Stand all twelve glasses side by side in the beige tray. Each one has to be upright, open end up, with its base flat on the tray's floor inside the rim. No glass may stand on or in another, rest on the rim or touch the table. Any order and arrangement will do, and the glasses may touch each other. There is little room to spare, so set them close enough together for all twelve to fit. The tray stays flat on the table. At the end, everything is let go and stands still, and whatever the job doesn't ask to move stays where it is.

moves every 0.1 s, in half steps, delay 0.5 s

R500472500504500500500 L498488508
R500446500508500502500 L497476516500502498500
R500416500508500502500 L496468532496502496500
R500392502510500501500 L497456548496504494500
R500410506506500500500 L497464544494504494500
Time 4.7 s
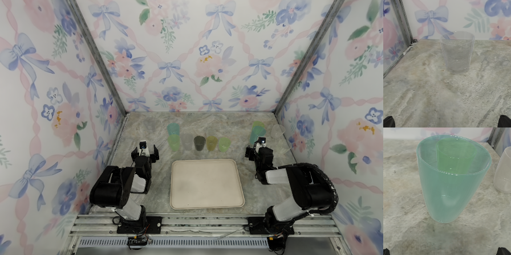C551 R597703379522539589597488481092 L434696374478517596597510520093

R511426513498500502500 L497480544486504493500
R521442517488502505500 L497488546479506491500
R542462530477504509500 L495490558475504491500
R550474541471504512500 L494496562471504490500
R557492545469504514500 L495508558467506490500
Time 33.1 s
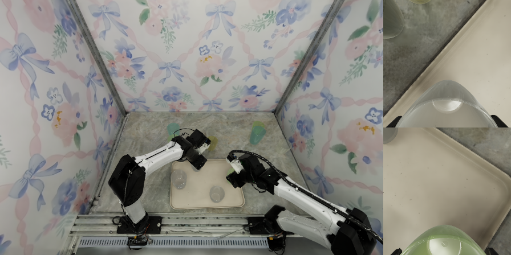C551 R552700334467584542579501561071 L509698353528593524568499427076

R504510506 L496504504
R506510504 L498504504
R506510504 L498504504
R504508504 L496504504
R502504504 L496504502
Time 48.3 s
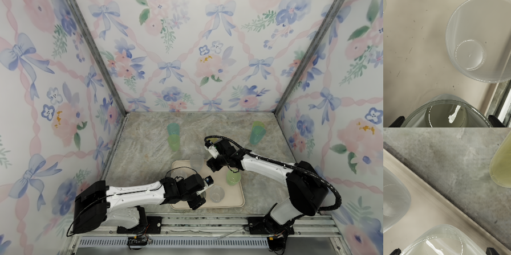C551 R528704355466586539575499566073 L512705311549584524545499411072

R506520496494500496490 L492522498495500510490
R506520496494500496514 L492522498495500510514
R506514498496500496513 L494522496494500508514
R504484500500500500512 L496500496496500506513
R504460500502500500500 L496484496498500502500
R506422500502502502500 L496452498
R506382500504502504500 L498418500500500498500
R519366511508506506500 L502402506
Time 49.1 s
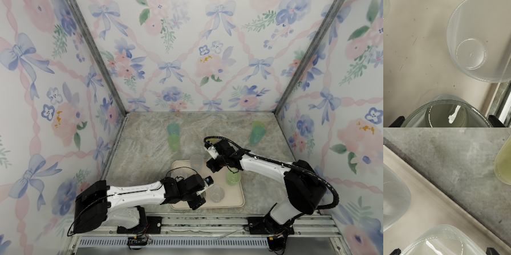C551 R528706355467587537575500567079 L511705311548585524545499411079

R537380514506510504500 L497410510500498498500
R565420518500516498500 L493450520494494508500
R582450523496522496500 L494478534491492515500
R588464529498524496500 L503492548491490515500
R584464531500524498500 L509498554491492511500
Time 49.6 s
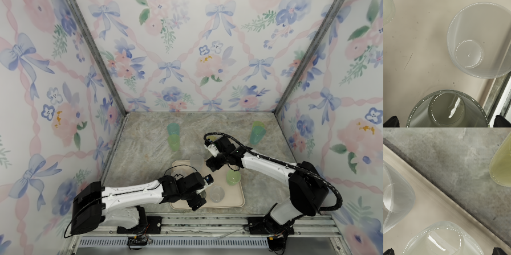C551 R528698355466586538575500567085 L511698311549584524545499411085

R580460535504524500508 L513500557494492506507
R580460537506524502508 L517498559494492502507
R580462539506524502500 L522498563496492502500
R578464539506524502500 L524498565496492500500
R576468540504524502500 L526498569498490498500
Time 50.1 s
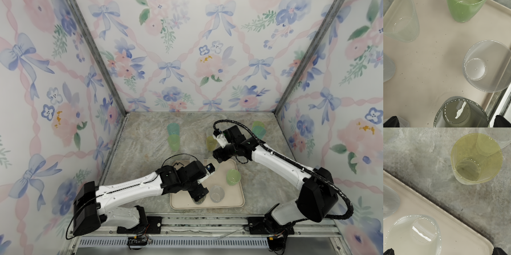C551 R539687360471586542582500557085 L512688318546584527551500414085

R575472542504522500500 L526498569500490496500
R575480544502522500500 L528496570500490496500
R577492546498522498500 L530496572500490496500
R577494544498524498500 L531496576500490496500
R577490544500524500500 L529498576500490496500
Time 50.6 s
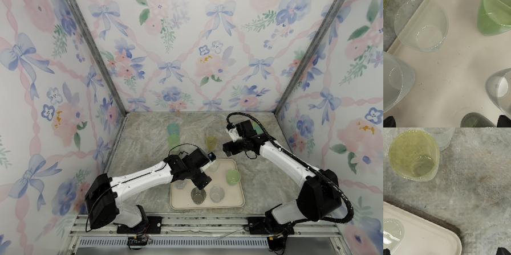C551 R554686368479586546591500542092 L514689331541586530559500419091

R577480542502524500500 L526500575500488498500
R579476545504524500500 L524500575500488498500
R581476545504526500500 L525500577500488498500
R581480543502526500500 L521502579500486498500
R583480543502526498500 L519504579500484498500
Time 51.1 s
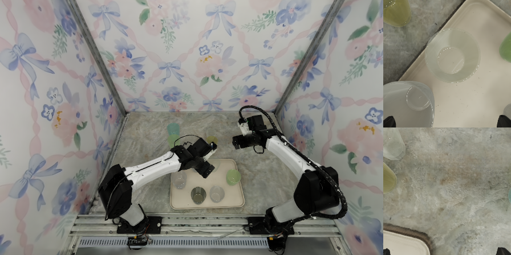C551 R569686377487586549597500526092 L517690344538586534566500425091

R583480543502528498500 L517506577500484500500
R585480541502528498500 L517508577500482500500
R588482539502530498500 L515508577500482502500
R576482536500526498500 L510510576498482502500
R562484530500522500500 L508512572496484502500
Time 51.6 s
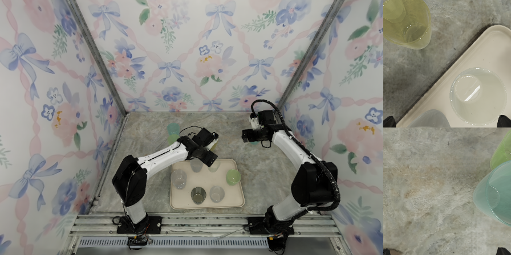C551 R584685385495585552599500511092 L521690359537585537571500430091

R541484520500516500500 L503514550496486502500
R528486506498510500500 L502516542494488504500
R520488499498508498500 L502516534494490504500
R516488499498508498500 L504514538494490502500
R516488499500506498500 L498518534494490502500
